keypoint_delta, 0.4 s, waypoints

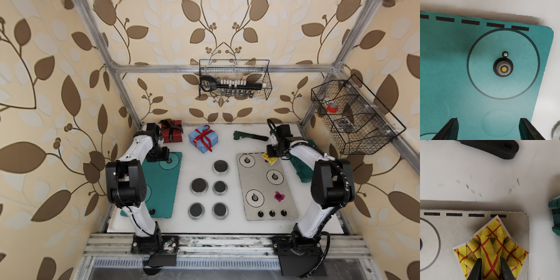R 330 796 545, -2 90 43, 100 -1 7, 18. L -272 781 499, -1 98 19, 100 0 6, 62. Camera 888, -1 78 63, 100 1 0

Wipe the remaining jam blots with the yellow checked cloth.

R501526500517499500481500498 L500501500505499501496499500
